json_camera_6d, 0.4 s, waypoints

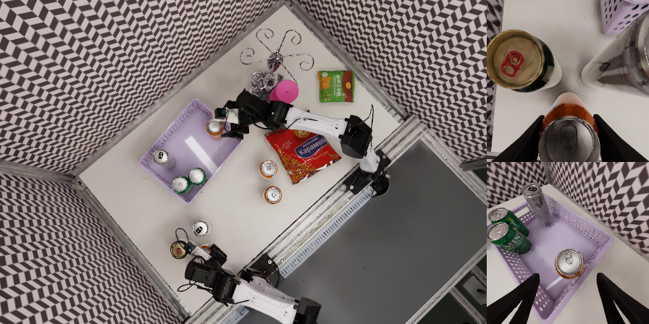R -71 -138 1258, -77 14 62, -6 -99 15, 80. L -139 331 1256, -34 -19 92, 68 -72 10, 66. Camera 1382, 0 -14 -99
{"right": {"position": [-0.071, -0.138, 1.258], "rotation": [-0.630, -0.074, -0.773, -0.063, -0.987, 0.146], "gripper": 0.080}, "left": {"position": [-0.139, 0.331, 1.256], "rotation": [-0.647, -0.665, -0.373, 0.684, -0.722, 0.102], "gripper": 0.066}}

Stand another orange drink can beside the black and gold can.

{"right": {"position": [-0.092, -0.138, 1.268], "rotation": [-0.627, -0.073, -0.776, -0.062, -0.988, 0.144], "gripper": 0.080}, "left": {"position": [-0.139, 0.330, 1.255], "rotation": [-0.647, -0.665, -0.373, 0.684, -0.722, 0.101], "gripper": 0.084}}
